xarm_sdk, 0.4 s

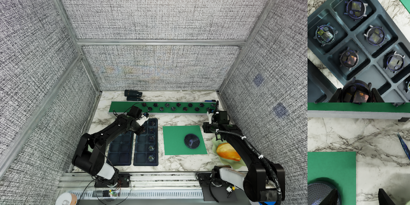R 297 -304 114, 55 0 -84, 0 -100 0, 52. L 291 156 84, 26 -24 -94, -65 -76 1, 36. Camera -131 69 885, 64 -1 -77, -1 -100 1
right.set_servo_cartesian([296.9, -304.3, 114.4, 179.7, -33.3, 0.3])
right.set_gripper_position(475)
left.set_servo_cartesian([291.1, 155.9, 83.8, 179.1, -20.5, -40.4])
left.set_gripper_position(331)

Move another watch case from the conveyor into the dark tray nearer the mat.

right.set_servo_cartesian([297.0, -304.4, 114.6, 179.6, -33.4, 0.4])
right.set_gripper_position(476)
left.set_servo_cartesian([258.0, 146.1, 58.0, 179.7, -23.0, -43.0])
left.set_gripper_position(232)
